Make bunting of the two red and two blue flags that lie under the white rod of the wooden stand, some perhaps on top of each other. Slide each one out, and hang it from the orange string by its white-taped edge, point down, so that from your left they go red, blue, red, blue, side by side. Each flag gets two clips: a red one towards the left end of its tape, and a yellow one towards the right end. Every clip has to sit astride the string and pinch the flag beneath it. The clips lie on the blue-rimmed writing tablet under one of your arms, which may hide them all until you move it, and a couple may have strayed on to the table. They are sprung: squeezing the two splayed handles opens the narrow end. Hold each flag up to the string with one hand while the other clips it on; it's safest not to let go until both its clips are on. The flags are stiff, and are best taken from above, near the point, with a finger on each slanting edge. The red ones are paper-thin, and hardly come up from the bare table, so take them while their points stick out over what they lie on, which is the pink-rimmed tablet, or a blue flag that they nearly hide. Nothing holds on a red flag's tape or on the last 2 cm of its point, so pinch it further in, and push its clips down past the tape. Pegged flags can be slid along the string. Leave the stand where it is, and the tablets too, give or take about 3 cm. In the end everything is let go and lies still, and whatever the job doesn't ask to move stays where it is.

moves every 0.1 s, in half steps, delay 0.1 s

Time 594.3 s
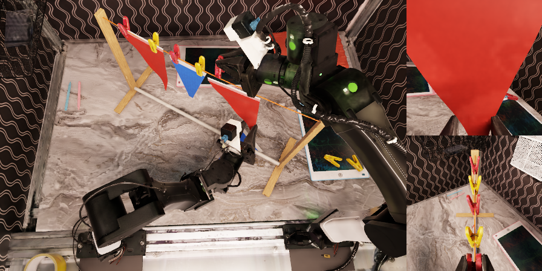C568 R506616339420538546550500587014 L530669327549497587582467453032

L502496498
hold
hold
hold
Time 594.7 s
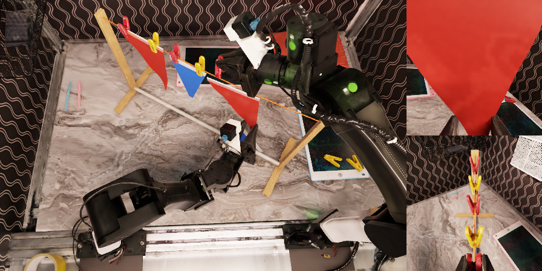C568 R506616339420538546550500587014 L530668327549495587581466452032

R498510500 L496502504502500510505
R498522502 L490502510503500518500
R500532502 L490498510503500516500
R500524500 L490494506501500512500
R502500498508500504490 L488486507500500506500
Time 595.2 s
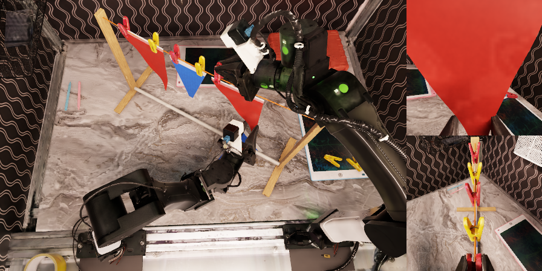C568 R505624340421543544550503587014 L531670326551497586582471450032

R502482494512500509490 L488484507
R504486494510500506490 L486480507
R504492494510500506490 L486482507
R504494494506500504490 L486482507
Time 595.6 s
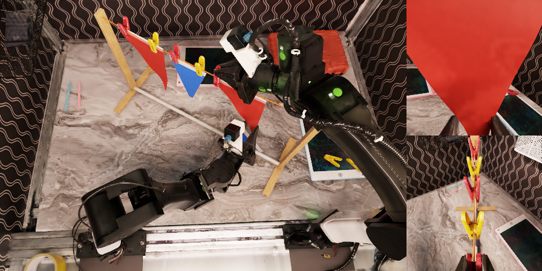C568 R505626340420541545550502587014 L531670326552499585582473450032

R504500494 L486482507
R504506494 L488484505
R502508494 L492492504
R502508494 L496504500
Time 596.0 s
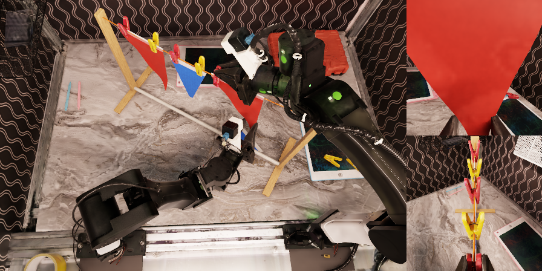C568 R505626340420538546550500587014 L529667327551497586582472450032

R502508494 L498508500
R504508494 L498508500
R502508494 L498506500
R502508494 L498506500
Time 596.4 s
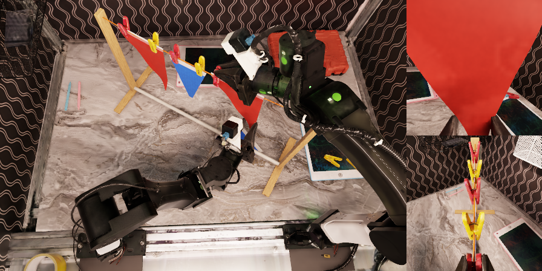C568 R505626340420537546550500587014 L529667328551498586582472450032

R502508494 L498506500
R504508496 L498504500
R504508496 L498504500
R502508494
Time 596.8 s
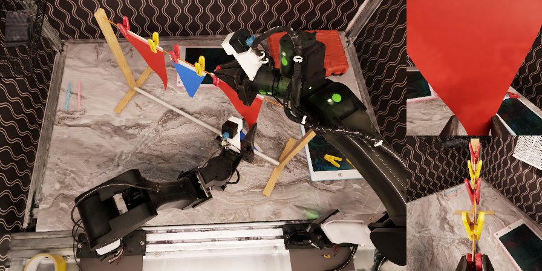C568 R505626340419537546550499587014 L529668327551498586582472451032

R502508494
R502508496
R502508496
R502508496
R502502496
R502498496
R502498496498500498514
R500496498498500498507
R500494498
